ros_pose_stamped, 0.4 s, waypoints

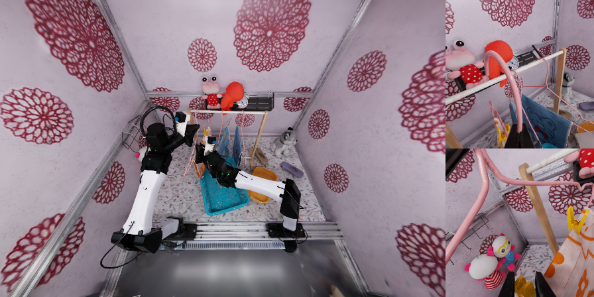R 331 177 371, 85 53 0, 48 -77 -42, 20. L 348 172 486, 75 -66 -3, -66 -75 -11, 3. Camera -112 56 891, 63 0 -77, 0 -100 0
right_pose: {position: {x: 0.3306, y: 0.1772, z: 0.3714}, orientation: {x: -0.704, y: -0.042, z: -0.624, w: 0.337}}
right_gripper: {position: 0.0196}
left_pose: {position: {x: 0.3484, y: 0.1720, z: 0.4861}, orientation: {x: 0.659, y: -0.287, z: 0.663, w: 0.209}}
left_gripper: {position: 0.0031}

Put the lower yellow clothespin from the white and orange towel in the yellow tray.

right_pose: {position: {x: 0.3250, y: 0.1658, z: 0.3951}, orientation: {x: -0.685, y: -0.110, z: -0.618, w: 0.369}}
right_gripper: {position: 0.0164}
left_pose: {position: {x: 0.3465, y: 0.1711, z: 0.4900}, orientation: {x: 0.653, y: -0.291, z: 0.665, w: 0.216}}
left_gripper: {position: 0.0000}
